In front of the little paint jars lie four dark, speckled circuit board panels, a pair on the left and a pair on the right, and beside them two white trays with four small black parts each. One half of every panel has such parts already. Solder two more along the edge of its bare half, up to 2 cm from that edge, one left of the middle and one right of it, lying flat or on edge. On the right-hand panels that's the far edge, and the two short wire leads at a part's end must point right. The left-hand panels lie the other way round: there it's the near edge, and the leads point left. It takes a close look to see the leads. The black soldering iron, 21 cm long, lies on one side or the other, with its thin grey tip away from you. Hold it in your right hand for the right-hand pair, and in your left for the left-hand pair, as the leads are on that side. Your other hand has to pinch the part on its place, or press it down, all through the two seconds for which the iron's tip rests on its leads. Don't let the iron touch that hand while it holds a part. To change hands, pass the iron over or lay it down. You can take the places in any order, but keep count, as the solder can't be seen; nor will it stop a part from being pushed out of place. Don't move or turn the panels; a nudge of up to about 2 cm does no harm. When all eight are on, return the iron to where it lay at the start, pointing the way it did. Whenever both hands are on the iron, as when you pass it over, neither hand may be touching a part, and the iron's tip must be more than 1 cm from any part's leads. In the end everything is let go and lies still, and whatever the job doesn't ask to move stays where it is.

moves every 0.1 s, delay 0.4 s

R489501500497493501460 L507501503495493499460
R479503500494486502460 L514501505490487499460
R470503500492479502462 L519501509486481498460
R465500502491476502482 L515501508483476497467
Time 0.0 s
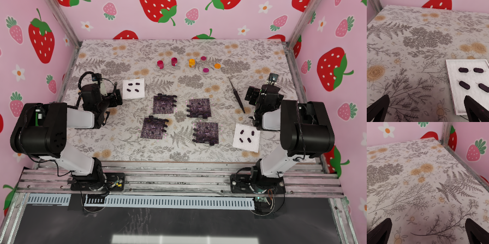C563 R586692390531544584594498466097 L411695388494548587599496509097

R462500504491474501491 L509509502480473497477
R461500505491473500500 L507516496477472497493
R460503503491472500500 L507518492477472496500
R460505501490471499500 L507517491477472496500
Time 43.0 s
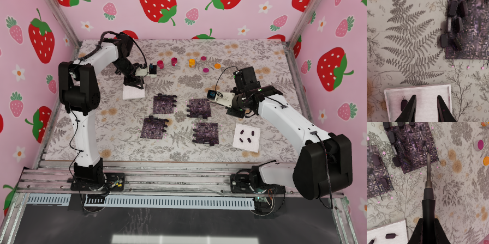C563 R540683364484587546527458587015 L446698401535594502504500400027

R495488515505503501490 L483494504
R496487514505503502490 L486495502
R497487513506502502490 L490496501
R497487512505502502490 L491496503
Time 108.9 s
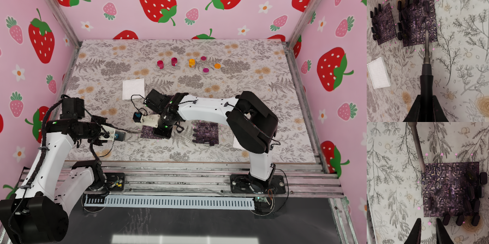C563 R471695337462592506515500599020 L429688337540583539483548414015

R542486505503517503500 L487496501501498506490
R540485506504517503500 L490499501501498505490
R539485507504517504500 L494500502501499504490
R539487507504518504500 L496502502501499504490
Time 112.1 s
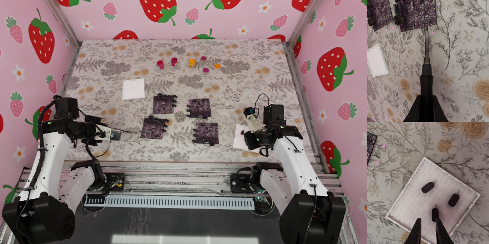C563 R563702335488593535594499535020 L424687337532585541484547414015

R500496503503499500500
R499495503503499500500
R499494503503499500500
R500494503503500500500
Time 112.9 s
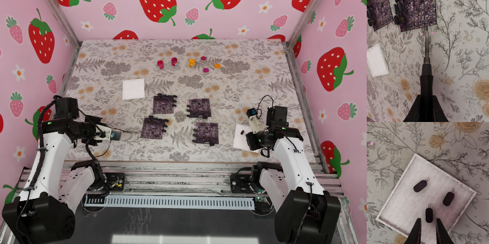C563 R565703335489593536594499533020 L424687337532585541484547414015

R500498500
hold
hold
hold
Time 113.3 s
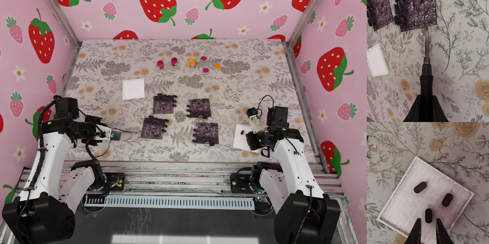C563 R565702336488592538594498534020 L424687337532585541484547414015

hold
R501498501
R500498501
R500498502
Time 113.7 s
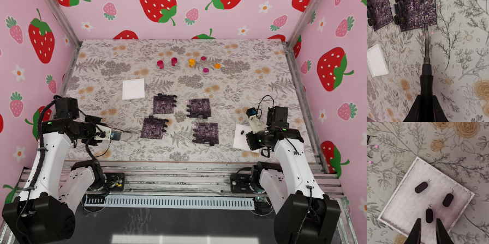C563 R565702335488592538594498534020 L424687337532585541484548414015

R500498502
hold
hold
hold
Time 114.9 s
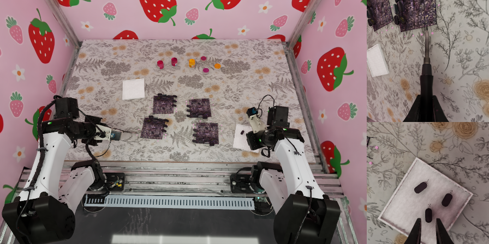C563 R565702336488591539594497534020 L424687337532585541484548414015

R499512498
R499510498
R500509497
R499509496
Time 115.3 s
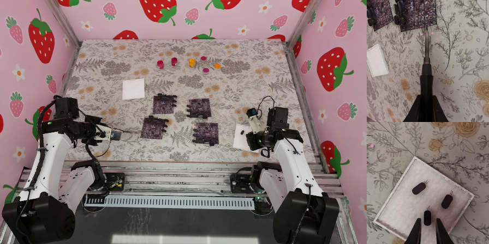C563 R566704336488591539594498534020 L424687337532585541484548414015

R499509496
R499509495
R499507496
R500503498
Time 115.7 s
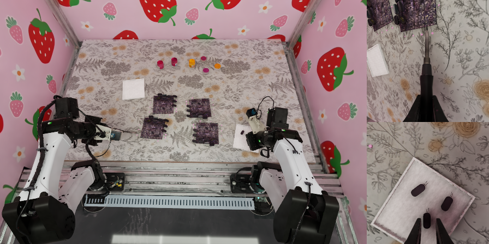C563 R566704336488591540594497534020 L424687337532585541484548414015

hold
hold
R500501500
R500503500
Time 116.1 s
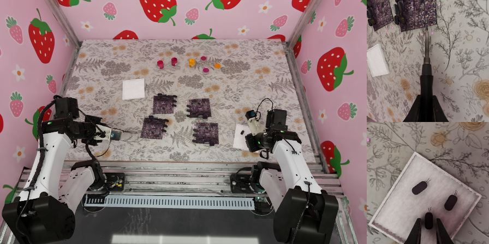C563 R565706335488592538594498535020 L424687337532585541484548414015

R500502500
hold
hold
hold
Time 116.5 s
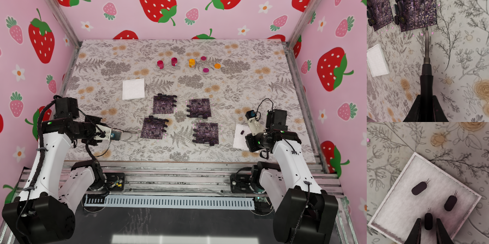C563 R566707335488591539594498535020 L424687337532585541484548414015

R500500500500500500479
R500500500500500500479
R500500500500500500492
R500500500500500500491
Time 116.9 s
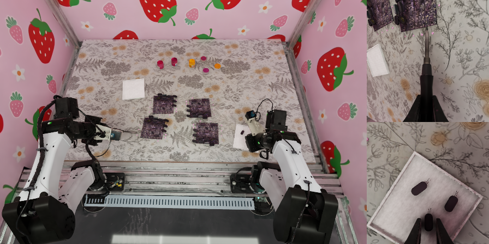C563 R566707335488591539594498535020 L424687337532585541484548414015

R500500500500500500491
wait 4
R500496500
R500491500
R500482500
R500473500
R491467502500496500491
R481468500499492500491
R468477498498489500491
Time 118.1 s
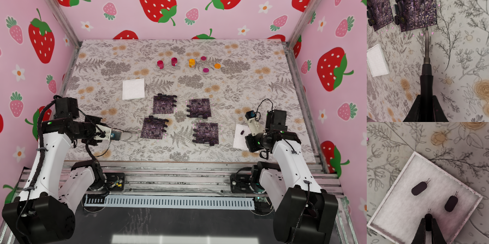C563 R565707335488592538594498535009 L424687337532585541484548414015

R464485496497490500491
R463491497498492499491
R464493500499494499491
R464492505500495499491
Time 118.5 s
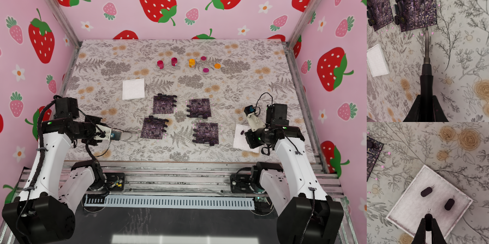C563 R559697337483591539590498544009 L424687337532585541484548414015

R463490511503496499491
R460489514504495500491
R458489515506495501491
R457488515506494502491
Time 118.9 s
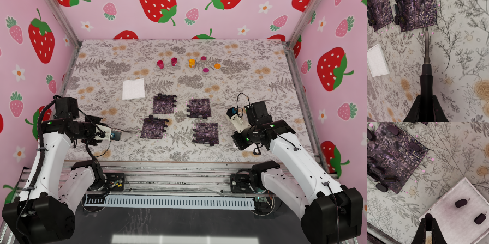C563 R545698333477593530580500559009 L424687337532585541484548414015

R456488515506494502491
R455487516506493503491
R453487515506492503491
R452488514506492503491
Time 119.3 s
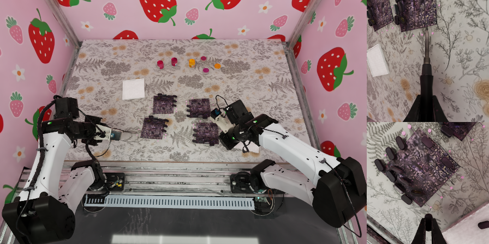C563 R532699333476594524573501569009 L424687337532585541484548414015

R451489512505491503491
R451489512505491503491
R452489512505490502491
R451489511505489502491
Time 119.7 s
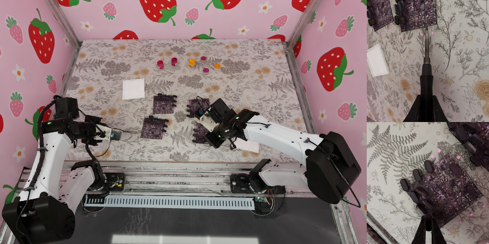C563 R519698334472594522563501577009 L424687337532585541484548414015

R451490509504488502491
R451491508504488502491
R451492506503487502491
R450492505503486503491
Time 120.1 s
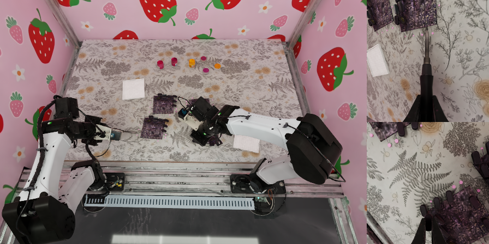C563 R505698336470593519554500584009 L424687337532585541484548414015

R450492504502486503491
R450492503502486502491
R450493502502486502491
R452495500502485501491
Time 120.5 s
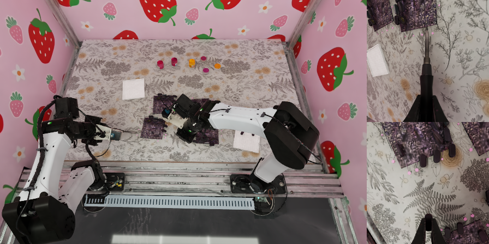C563 R490698338467593516543500590009 L424687337532585541484548414015

R456498498501485500491
R459501497500486499491
R464503497500487499491
R471503496500489499491
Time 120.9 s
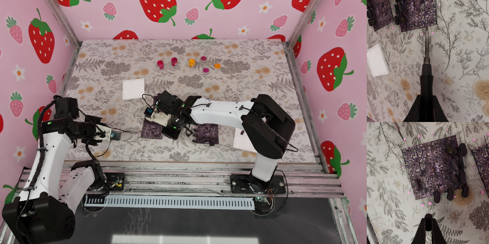C563 R474697340463592513530499595009 L424687337532585541484548414015

R478505495500491498491
R482505495500493499491
R485506496500494499491
R487505496500495499491
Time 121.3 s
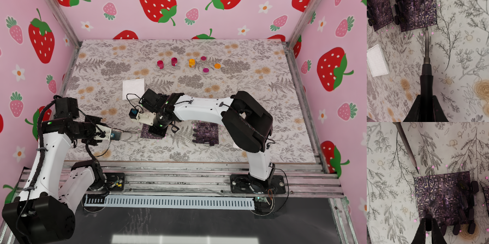C563 R462698340461592508518499598009 L424687337532585541484548414015

R487503497500496499491
R487502497500496500491
R490503496500497500491
R493505496
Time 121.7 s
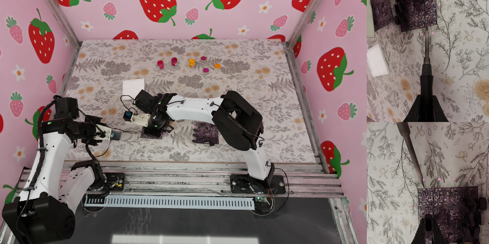C563 R458701340461592506513499599009 L424687337532585541484548414015

R494504496
R494504497
R494502497
R494502497
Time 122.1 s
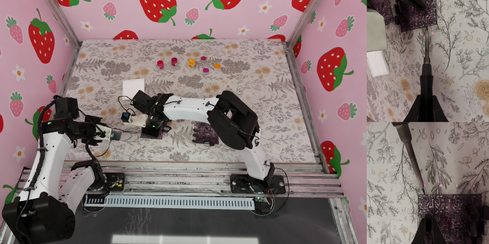C563 R457703340462592505511499599009 L424687337532585541484548414015

R495502497
R495502497
R495502496
R495501497
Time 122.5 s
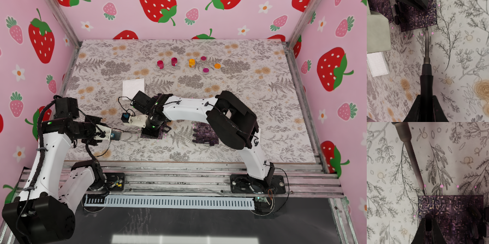C563 R456703340461592505511499599009 L424687337532585541484548414015

R496499499
R497497502
R497496503
R498497502
hold
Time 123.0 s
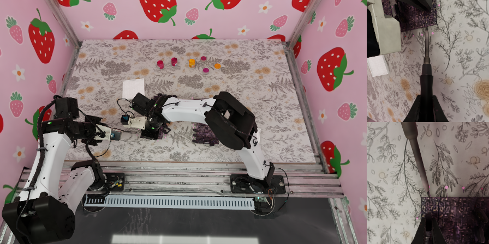C563 R456704338462592504509500600009 L424687337532585541484548414015

hold
hold
R501502500
R501503500
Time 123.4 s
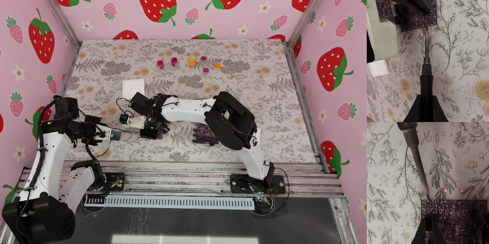C563 R455703339461592505509499600009 L424687337532585541484548414015

R501506500 L502502500
R501509500 L504505499
R502510499 L503505499
R503511499 L502508499
R504512498 L502512498
R505511498 L501512497498498500490
R506513497 L500512498498497500490
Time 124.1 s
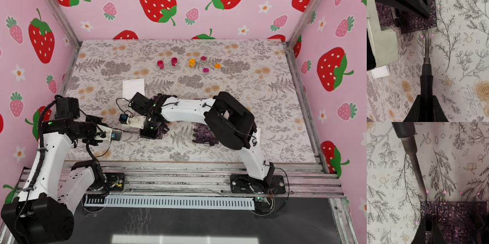C563 R454704339460592505509499600009 L425687337533585541482549414015

R507513497 L499512499498497501490
R507513497 L500512498498497501490
R507514497 L499512498498497502490
R506512497 L497510498499497502490
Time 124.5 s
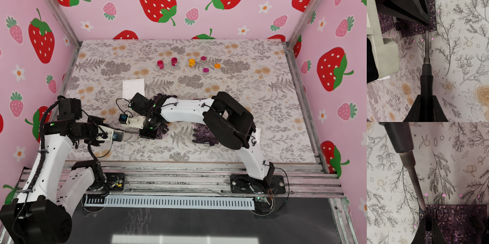C563 R453704340459591506509498600009 L427688337534584541483549415015

R506510497 L496510499499497502490
R506509497 L496509499499497502490
R507509497 L496509499498497502490
R507509497 L496509498498497502490
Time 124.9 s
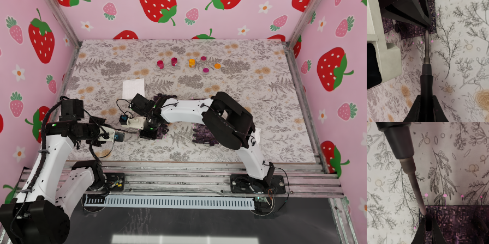C563 R453706340459591505509498600009 L428689337535584541483549414015

R506507497 L496509498498498502490
R504505498 L496507498498498502490
R504504498 L497504499
R504504498 L498502500
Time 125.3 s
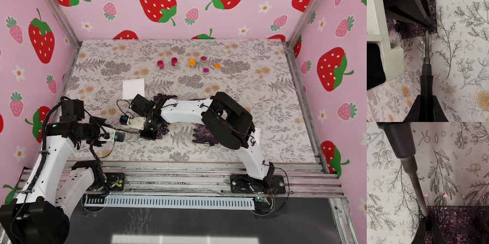C563 R454707339460592505509498600009 L428689337534584542483549414015

R504505498 L498502500
R504504498 L498502500
R504504498 L498502500
R504504499 L498501500
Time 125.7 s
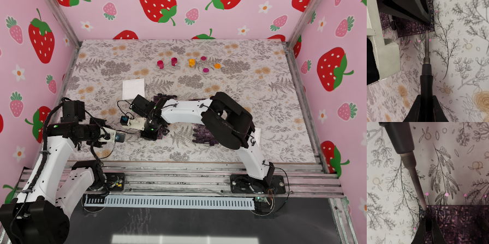C563 R454707339460591505509498600009 L427690336533585541484548414015

R504504499
R504504499
R504504498
R504504498 L498501501
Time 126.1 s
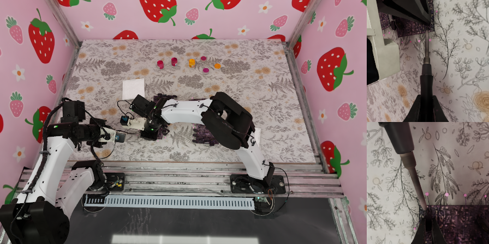C563 R454707339460591505509498600009 L427691336533585541484548414015

R504504498 L496501502
R504504498 L496502502
R504504498 L496503502
R504504498 L496503502
R504504498 L496503502
R504504498 L496503502
R504504498 L496502502
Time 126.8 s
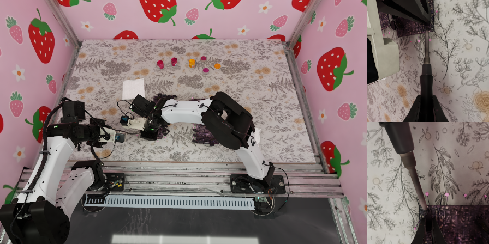C563 R454707339460591505509498600009 L427691336534585541485548414015

R504504499 L496502502
R504504499 L496502502
R504504498 L496502501
R504504498 L496502501
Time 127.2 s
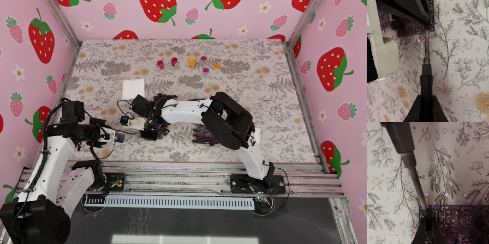C563 R454707339460591505509498600009 L427691336534585541485548414015

R504504498 L497502501
R504504499 L497501501
R504504498 L497501501
R504504498 L496498501
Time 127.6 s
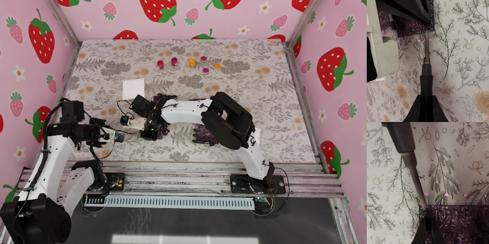C563 R454707339460591505509498600009 L427691336535584541484548414015

R504504498 L496494501
R504504499 L496493501
R504504499 L497491501
R504504498 L497493500
R504504498 L497495500
R504504498 L500496500
R504504498 L504496500
R504504498 L505496500
R504504498 L505497500
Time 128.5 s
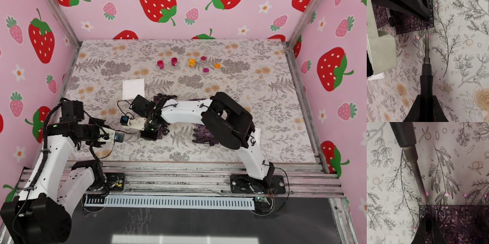C563 R454707339460591505509498600009 L425692337532586541484547413015

R504504499 L505497500
R504504499 L504497500
R504504498 L504497500
R504504498 L504497500
R504504498 L504497500
R504504498 L504497500
R504504498 L504497500
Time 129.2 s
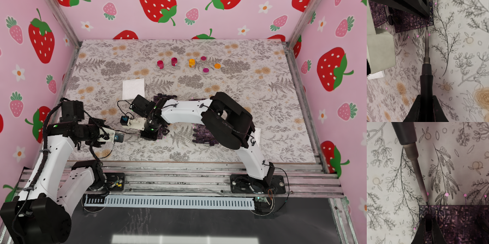C563 R454707339460591505509498600009 L425691337531586541483548414015

R504504499 L503497500
R504504499 L503498500
R504504499 L503498500
R504504498 L503498500
R504504498 L503498499
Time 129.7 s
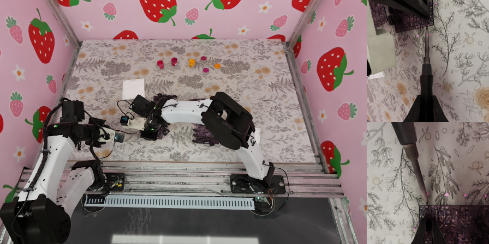C563 R454707339460591505509498600009 L426691337531586541484548414015

R504504498 L502498499
R504504498 L502498499
R504504498 L502498499
R504504498 L502498499
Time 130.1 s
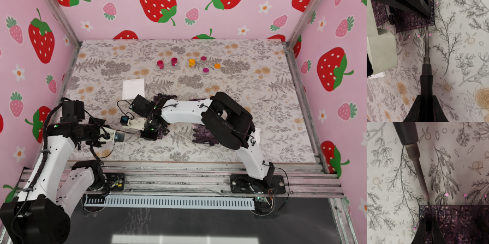C563 R454707339460591505509498600009 L426691337531586542484548414015

R504504499 L502498499
R504504499 L502498499
R504504498 L501498500
R504504498
R504504498 L500498501
R504504499
R504504499
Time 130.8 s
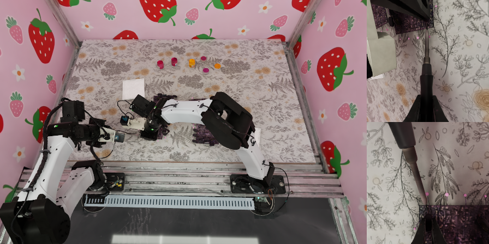C563 R454707339460591505509498600009 L426691336532586541484547413015

R504504498
R504504498
R504504498
R504504499
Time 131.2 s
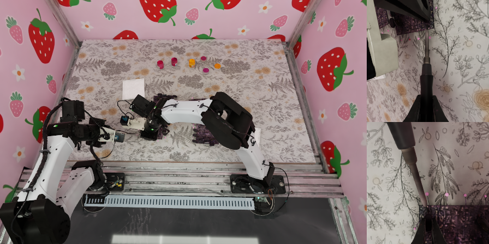C563 R454707339460591505509498600009 L426691337532585541484548414015

R504504498
R504504498
R504504498
R504504499
R504504499
R504504499
R504504498
R504504498
R504504498
R504504499
R504504499
R504504498
R504504498
R504504498
R504504498
R504504498
R504504499
R504504499
R504504498499500498518 L500499500
R504503498499500498518 L499498500
R504502498499500498515 L497494501
R503500499 L495492500
R503498499 L494489500
R503496499 L494490499
R503490499 L494491498
R503483499 L493492497498502498490
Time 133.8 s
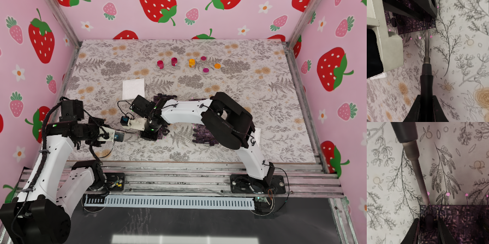C563 R454707339460592505509499600026 L425689337531585542484549414015

R503473500 L497495496499503498490
R502464500 L501498496499503498490
R504454502501505501500 L505498496499503499490
R508447503502510502500 L505496498
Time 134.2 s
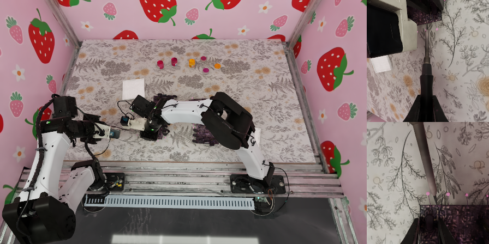C563 R454707339461592504509499600026 L422685338530585543485549414015

R521450505503515503500 L505492500
R530455506503519503500 L505490501
R540469505502521502500 L506490501498499498490
R543479508502522501500 L507491502498497498490
